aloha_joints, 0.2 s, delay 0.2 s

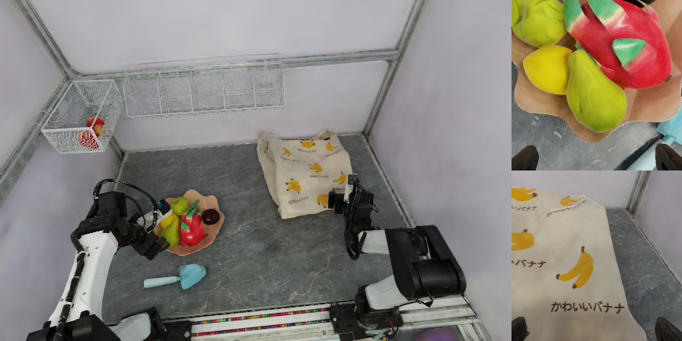R joints -1 85 20 44 14 -2, 374 -348 97, 90 -25 -34, -22 -97 13, 96. L joints 10 67 53 -57 17 54, 251 300 137, 36 -23 -91, -70 -70 -10, 87. Camera -121 3 873, 63 -3 -78, -9 -100 -3
[0.182, 1.164, 0.929, -1.001, 0.293, 0.939, 0.90, -0.012, 1.476, 0.342, 0.775, 0.244, -0.042, 0.99]

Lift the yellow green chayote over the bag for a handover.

[0.117, 1.227, 0.895, -0.916, 0.253, 0.884, 0.90, -0.012, 1.476, 0.342, 0.775, 0.244, -0.042, 0.99]
